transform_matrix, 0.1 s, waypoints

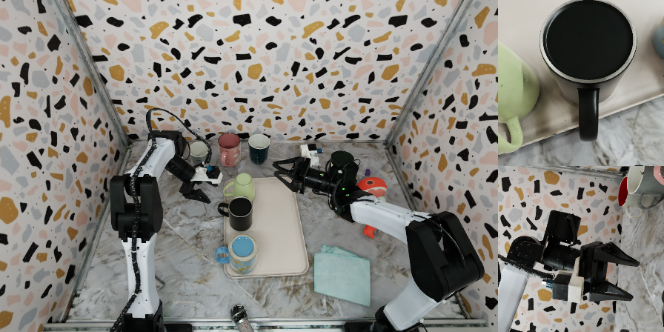R 395 -34 249, 42 90 -11, 8 -15 -99, 47. L 396 175 129, -17 -65 -74, -96 29 -4, 64. Camera -120 64 882, 64 -2 -77, -1 -100 1
right matrix: 0.904 0.075 0.422 0.395 -0.407 -0.152 0.900 -0.034 0.132 -0.986 -0.107 0.249; gripper: 0.047
left matrix: -0.235 -0.957 -0.168 0.396 -0.700 0.287 -0.654 0.175 0.674 -0.036 -0.738 0.129; gripper: 0.064

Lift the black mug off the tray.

right matrix: 0.900 0.081 0.428 0.395 -0.413 -0.155 0.898 -0.034 0.139 -0.985 -0.106 0.249; gripper: 0.048
left matrix: -0.202 -0.957 -0.209 0.389 -0.685 0.291 -0.668 0.171 0.700 0.008 -0.714 0.130; gripper: 0.063
